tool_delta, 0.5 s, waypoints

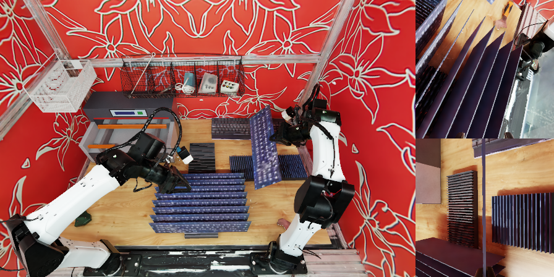R 247 614 513, -55 73 40, 80 60 0, 2. L -83 618 314, 76 65 -5, 34 -46 -82, 27. Camera 873, -1 76 64, 100 2 0

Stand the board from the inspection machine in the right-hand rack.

R538644459437492474498 L457548544523451553501
